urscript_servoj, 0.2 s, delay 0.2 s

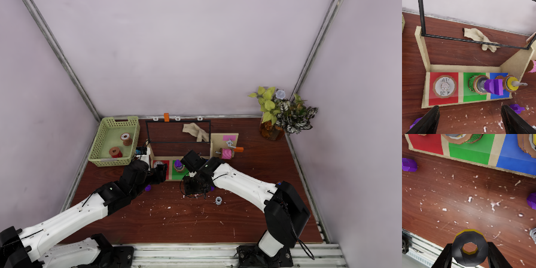R joints 49 92 70 -48 -8 38, 224 -21 124, 11 32 -94, 23 -93 -29, 39. L joints -40 64 41 -12 -19 -33, 296 120 191, 79 -27 -55, -12 -95 29, 73. Camera -112 -68 900, 63 0 -77, -1 -100 -1
servoj([0.8570, 1.6065, 1.2170, -0.8348, -0.1438, 0.6566]) # right
rq_move(147) # right
servoj([-0.7042, 1.1222, 0.7185, -0.2134, -0.3272, -0.5702]) # left
rq_move(54) # left

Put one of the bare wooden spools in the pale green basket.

servoj([0.9839, 1.6667, 1.0630, -0.6910, 0.1418, 0.7488]) # right
rq_move(255) # right
servoj([-0.7035, 1.2753, 0.8004, -0.3308, -0.4635, -0.5252]) # left
rq_move(50) # left
